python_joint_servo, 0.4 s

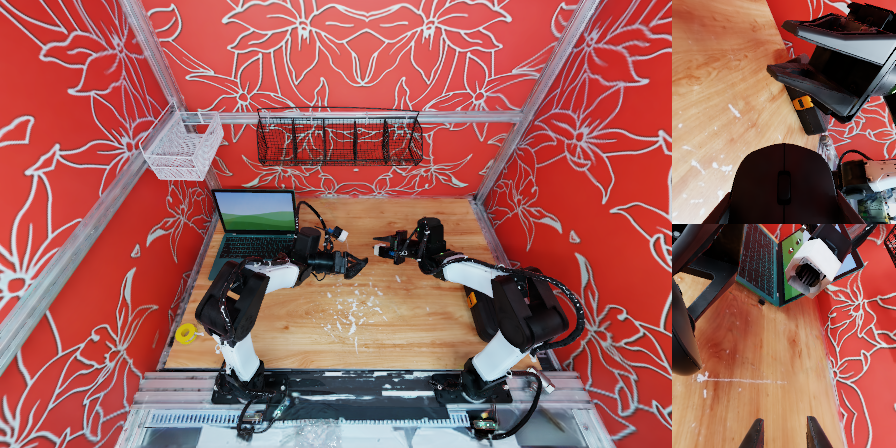R joints 18 96 52 18 -40 -70, 387 -66 155, 45 82 -35, 68 -5 73, 23. L joints -24 101 50 20 56 -37, 315 1 135, 8 -95 -29, -42 -30 86, 58. Camera -137 67 870, 65 0 -76, 0 -100 0
right.servo_j([0.321, 1.680, 0.903, 0.312, -0.698, -1.221])
right.gripper.move(0.023)
left.servo_j([-0.423, 1.765, 0.880, 0.341, 0.981, -0.650])
left.gripper.move(0.058)

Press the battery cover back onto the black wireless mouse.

right.servo_j([0.130, 2.073, 1.458, -0.445, -1.011, -1.210])
right.gripper.move(0.024)
left.servo_j([-0.586, 1.710, 0.963, -0.031, 0.584, -0.096])
left.gripper.move(0.017)
